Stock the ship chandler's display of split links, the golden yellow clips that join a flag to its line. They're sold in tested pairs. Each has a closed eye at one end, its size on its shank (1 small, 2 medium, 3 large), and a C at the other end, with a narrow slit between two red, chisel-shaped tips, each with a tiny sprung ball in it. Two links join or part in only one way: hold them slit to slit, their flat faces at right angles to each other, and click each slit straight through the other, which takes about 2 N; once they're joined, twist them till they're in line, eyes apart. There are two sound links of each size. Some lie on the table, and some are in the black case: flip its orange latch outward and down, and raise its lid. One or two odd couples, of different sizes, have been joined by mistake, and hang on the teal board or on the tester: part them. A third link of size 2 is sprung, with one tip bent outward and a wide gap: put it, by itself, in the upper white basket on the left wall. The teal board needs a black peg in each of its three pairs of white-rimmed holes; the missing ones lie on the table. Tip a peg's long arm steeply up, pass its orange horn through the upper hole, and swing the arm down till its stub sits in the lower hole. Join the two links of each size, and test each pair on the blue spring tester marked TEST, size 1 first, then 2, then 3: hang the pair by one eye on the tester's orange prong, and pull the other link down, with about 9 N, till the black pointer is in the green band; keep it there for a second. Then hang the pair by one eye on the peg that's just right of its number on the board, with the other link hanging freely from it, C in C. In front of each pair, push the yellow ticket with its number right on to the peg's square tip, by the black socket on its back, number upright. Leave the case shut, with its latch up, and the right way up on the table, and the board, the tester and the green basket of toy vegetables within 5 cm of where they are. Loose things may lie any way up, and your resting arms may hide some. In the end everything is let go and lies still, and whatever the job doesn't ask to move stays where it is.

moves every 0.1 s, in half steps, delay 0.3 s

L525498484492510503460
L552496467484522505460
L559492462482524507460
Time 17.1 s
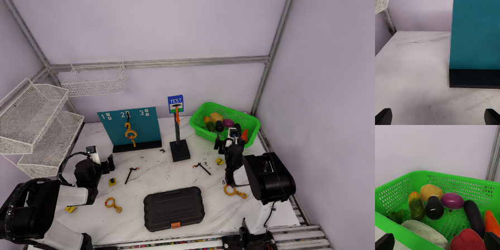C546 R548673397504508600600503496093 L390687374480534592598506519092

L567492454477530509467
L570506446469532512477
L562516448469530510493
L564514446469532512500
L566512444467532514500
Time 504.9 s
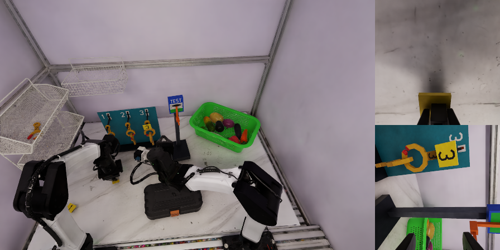C546 R473652371482524595514405527048 L413700351499600498593502537014

R578514473479514513500 L558486500494486506490
R580514473479516511500 L560486500496484504490
R582516469477518511500 L566488500498482502490
R597518464475520512500 L584488505500482502490
R578512471481518511500 L598492506502482498490
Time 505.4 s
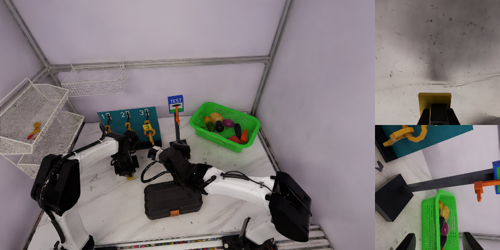C546 R487651364486536592528412538048 L429697353496600496592505539014

R553510481488512505500 L598496506502480496490
R531514492492508501500 L590498506504478494490
R522512495494506498500 L566496504502482494490
R520506499 L560502504502484494490
R518504499 L556506508503484492490
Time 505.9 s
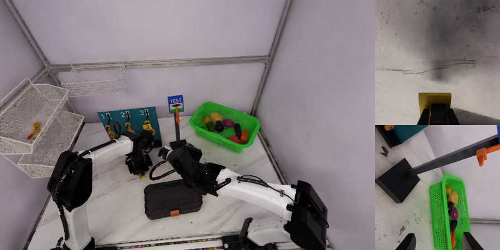C546 R497652360491544589537418544048 L445697355496600497589505546014

R516500501 L555512510505486492490
R512498501 L554510506505490492490
R508496501 L546504507505492492490
R504496498 L536504506503494492490
L528506506503494492490
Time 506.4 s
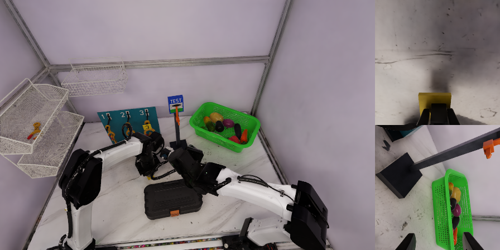C546 R499654359493547588537419546048 L453700355497600498585503552014

L524508506502496494490
L522512501500498494490
L520516497
L518518493
L517514491
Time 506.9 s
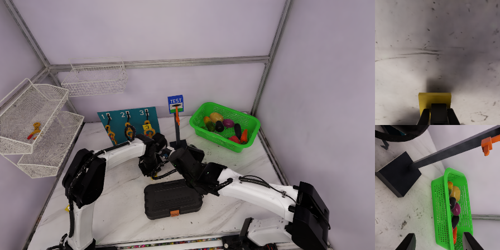C546 R500654359493546588537419546048 L456702357499600500584501555014

L515510491
L515504491
L515504491
L515504489
L513504489
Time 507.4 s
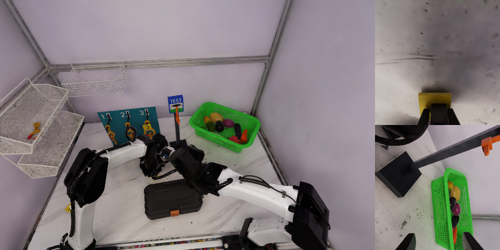C546 R500654359493546588537419546048 L457704358499600501584500555014

L513502491
L509500493
L504500496
hold
hold
hold
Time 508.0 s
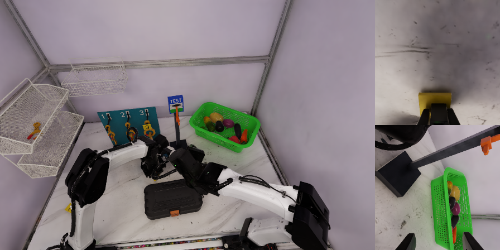C546 R500653359494546588537419545048 L459705356501600500584499555014

R500500502500500502489 L498500500500500500523
R500500500500498502489 L498500500500500500523
R500500500500498502493 L498498500500500500520
hold
R496498502
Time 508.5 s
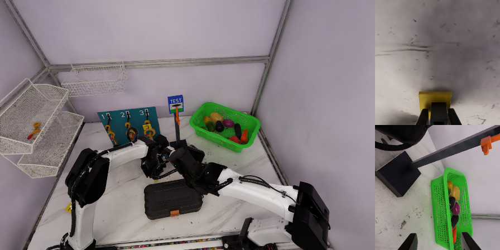C546 R500654359494546588537419545041 L459705356501600500584499555026

R496500502
R496500502 L494472502
R496500502 L490444501
R474522498489498507500 L475426490506506496500
R452542495479498517500 L463412484514512493500
R450544495477500517500 L459422481516512493500
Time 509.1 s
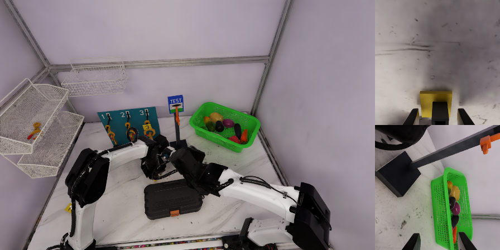C546 R500653359493546589538419545038 L459704356500600498584501555036

R444546494473502520500 L449430477518514493500
R442540492470504524500 L444442474520520493500
R442536492472504526500 L440452472520520493500
R441544490468504524500 L439442478527522490500
R441548488466506524500 L443438484529524488500
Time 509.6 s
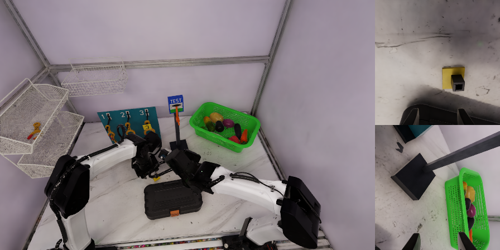C546 R495661359490555583543427553038 L452693350503600503586496550036

R443542488468506522500 L449444485527524490500
R445544488467508522500 L449444483527526490500
R447546490465510520500 L445448476527526490500
R450544493467512518500 L447452477525526492500
R447552490463516520500 L469462490520520493500
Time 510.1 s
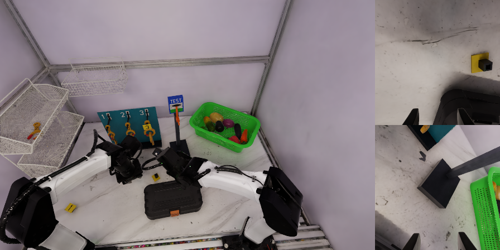C546 R486670359485567573555444562038 L439685342508599513591488540036

R441558486457518519500 L490476503514516497500
R435562486453520519500 L502490506508512499500
R435566486451522519500 L501494508506506498500
R459550485463518514500 L499494508506504498500
R465546484465518510500 L499494508506504498500
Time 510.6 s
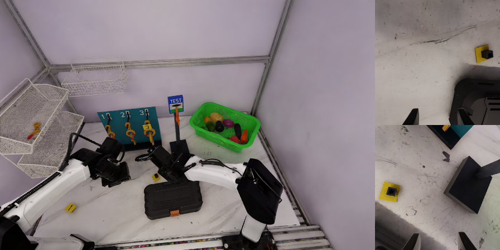C546 R475679358481578559565465567038 L431679338513597521594481530036

R469540486465518508500 L499494508506502498500
R462540492467518508500 L499494508506500498500
R477536490474514504500 L501492508506500498500
R485534487476514500500 L502492506
R487528487478512499500 L502494504
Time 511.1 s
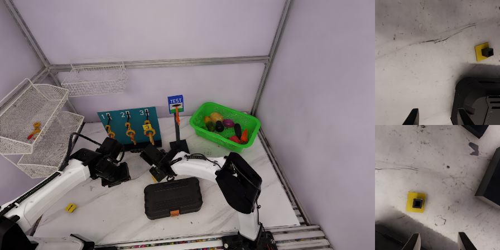C546 R466687357478587545575485565038 L431679338514597521594481527036

R482524493480512501500 L500496502
R487528491480510499500 L500498502
R491528489480508497500
R491528491482508497500
R489526491482508497500
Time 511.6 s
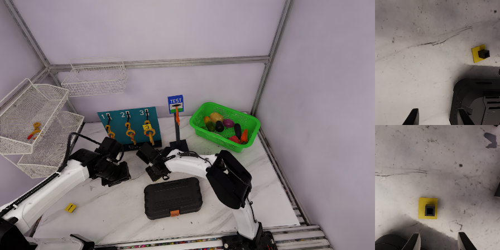C546 R462691356478590537579495560038 L431678338514596523594480527036

R493524491484508497500
R496520494486506495500
R501516492490504495500
R502514494492502495500
R502512494492502495500
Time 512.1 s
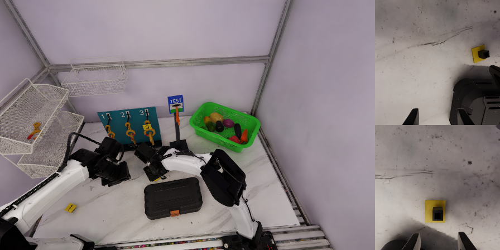C546 R459693356478592531582500557038 L431678339514596523594479527036

R502512494492500493500
R502512496494500494500
R504510496
R504506496
hold
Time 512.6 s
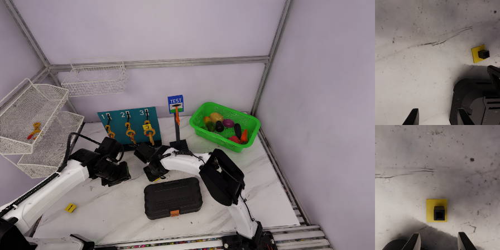C546 R459694355479593529583501556038 L431678339514596523594479527036

hold
hold
hold
R493514508
R489528515
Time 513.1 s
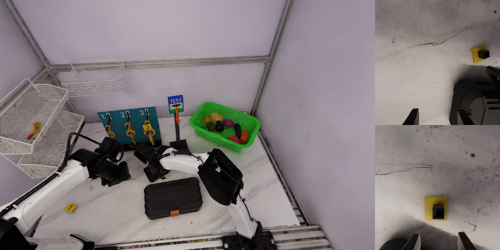C546 R460695355481594528583500556038 L431678339514596523594479527036

R487532517500502502500
R487530517
R487520515
R485512513504500506500
R487510511504500506500
R491512509
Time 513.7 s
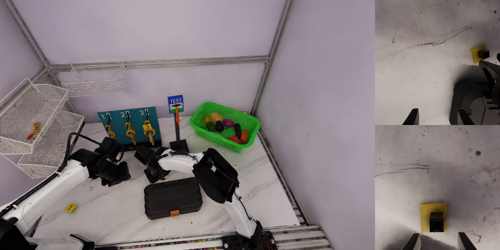C546 R460701356483595526583500556038 L431678339514596523594479527036

R493516508
R496520506
R498524502
R502520500
R504516500
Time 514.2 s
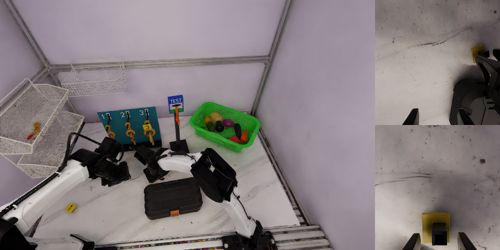C546 R458703358481594528583501556038 L431678339514596523594479527036

R506514498
R508516497
R508516497
R508516497
R508512497
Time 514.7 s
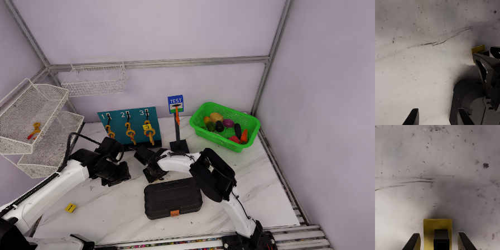C546 R457704358479594528583501556038 L431678339514596523594479527036

R504506498
hold
hold
hold
hold
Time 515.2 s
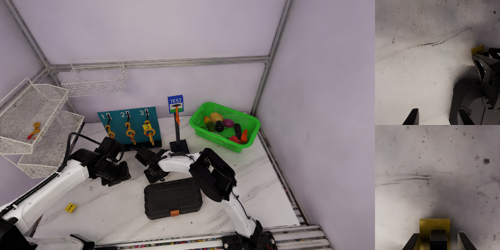C546 R458706358480594528583501555038 L431678339515596523594479527036

R500500498500500498462 L508486499512504493523
R500500498500500498462 L516472499527510486523
R500470498498500502483 L520462499537514482512
R502440500496500504487 L522462495539516481500
R502434500496500504487 L520476499531514486500
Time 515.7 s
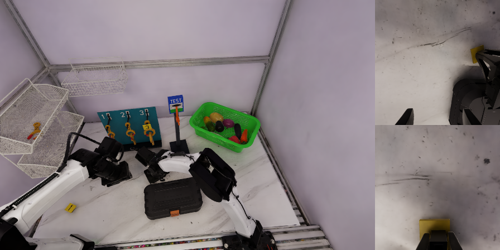C546 R458706358480594528583501555016 L431677339516595525594478526053

R498406496487502515487 L522478503531514486500
R492382493482504529490 L524476506535516484500
R490388495486504529490 L522480505529514486500
R487376491482504535490 L524472506535516484500
R485372485475504538490 L528466508539518485500
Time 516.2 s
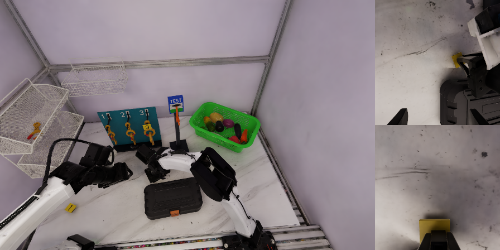C546 R459703357481596522584504555014 L433670338527586544592464515059

R487394483478502533490 L524476506533516488500
R489386481476504536490 L524466508537516486500
R487376477473502540490 L527462510541516485500
R487388481480502535490 L524472508535514488500
R487376481477502539490 L526464508539516489500
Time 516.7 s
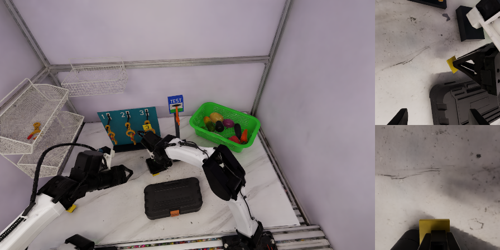C546 R459689356467594510583524549014 L435665338537574556589455501059

R487368477475500542490 L527458510543516487500
R489384477480500537490 L526466508537516488500
R491374477477498539490 L528458506541516487500
R492366471475498542490 L530452508545518487500
R492380475480498537490 L526460506539516489500
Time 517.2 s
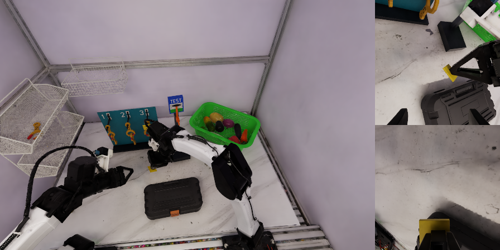C546 R458677354452587496579546541014 L437661338545560566586451487059

R494374474477498541490 L526454506543516489500
R494364470475496542490 L528448506547516489500
R494376472479494539490 L524456506541514491500
R496366470479494541490 L526450504545516489500
R496360466477492545490 L528444504549516489500
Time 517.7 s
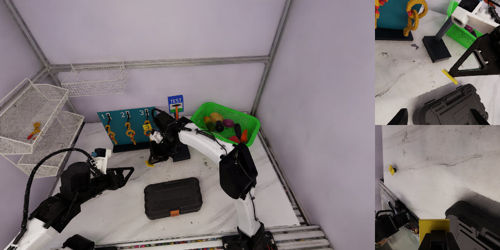C546 R458665352438577485571564530014 L440656338552544573582450472059

R498374468479494539490 L524454502543514491500
R498370468477494543490 L524448500547514489500
R496370466473492546490 L526436498555516488500
R492368465467492550490 L528432496561518488500
R490368467466492554490 L528426494565518486500
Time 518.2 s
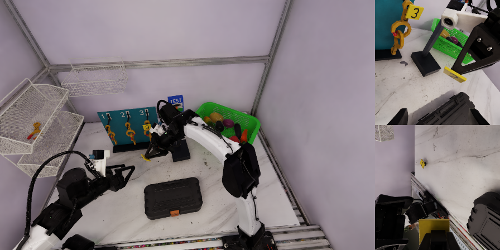C546 R457651351425561474558579519014 L442651339558527577578453458059

R492390471477492543490 L527420492565516486500
R498414474488492531490 L523424489561514488500
R501432480497494522490 L519428485555512490500
R505444482501494518490 L515438483547510491500
R507450482503494514490 L515446483543510493500
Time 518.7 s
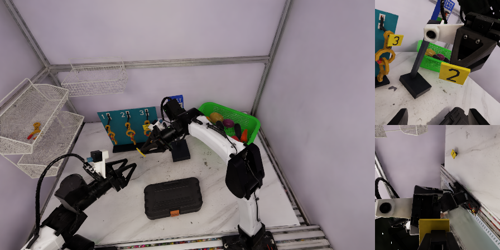C546 R455639348415539464541591502014 L445645340564504577572462442059

R507452482503496514490 L515454483539508493500
R507458484503496512490 L515460483536508494500
R507468490503498508490 L513460483536508494500
R502486496 L509462483534506494500
L507468482528506494500
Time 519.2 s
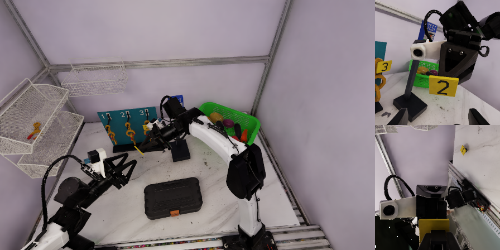C546 R454634347414533462536593500014 L447638340567488573568471433059

R498508504 L503476480522504495500
R498506504 L503480480518504497500
R498506504 L503484482516504497500
R498506504 L503488482514504497500
R498506504 L503488484512504497500
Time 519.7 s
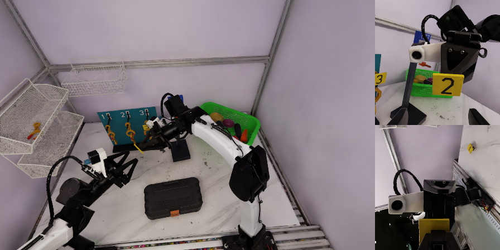C546 R455630346413531462533595502014 L449636341568480571567477429059

R498506504 L503488490508502499500
R498506504 L500490494
R498506504 L500496498
R498506504
R498506504
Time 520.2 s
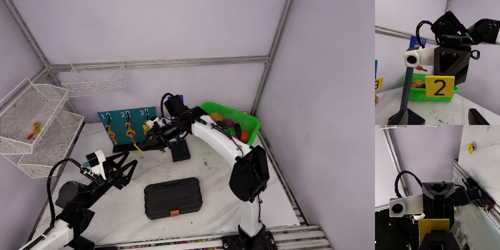C546 R455630346413531462533595502014 L449634339569476568565480427059

R498506504 L500504502
R498506504 L500504502
R498504504 L500504502
L500504502
L500504502
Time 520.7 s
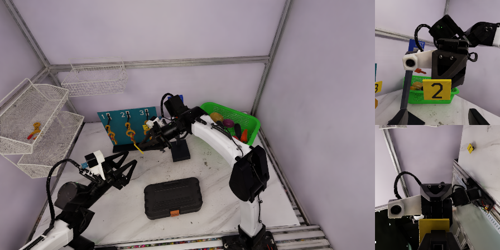C546 R455631346413531462533594502014 L449633338569474568565482426059

L500504502
L500504502
hold
hold
hold
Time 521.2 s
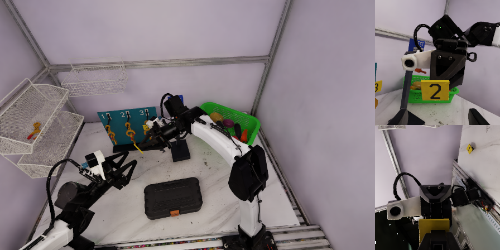C546 R455631346413531462533594502014 L449633338569474568565481427059

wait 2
L509494513
L519492521498502502500
L522484526
L520472525
L511468515508500499500
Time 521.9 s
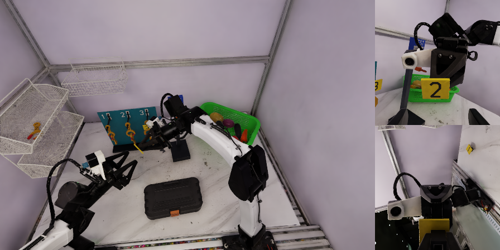C546 R455631346413531462533594502014 L450634339569476568565481427059

L509464509510498497500
L507464511510498497500
L511464513510498497500
L509462515510498497500
L511462515510498495500
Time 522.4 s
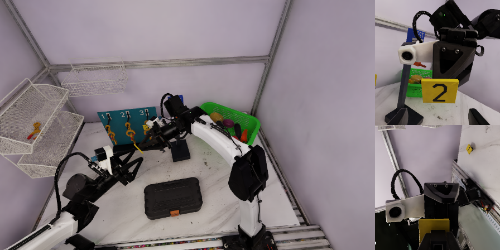C546 R455631346413531462533594501014 L453636343571481567564479426059

L507462512512496495500
L503464508512496495500
L500464504512496495500
L498464502512496495500
L498464502510498495500
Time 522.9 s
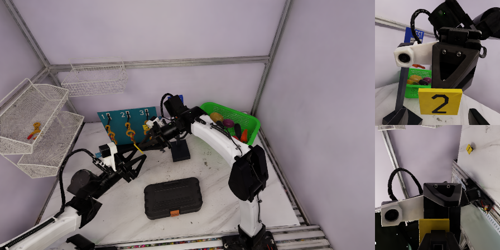C546 R455631346413531462533594501014 L456636345572482567564479426059

L498466502510498497500
L498472502508498497500
L498484500506498498500
L500496500
hold
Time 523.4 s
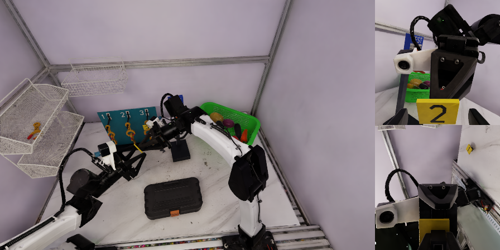C546 R455631346413531462533594501014 L456632345571478567564480426059

hold
hold
L500502500498500500460
L500502500498500500460
L500502500498500500460
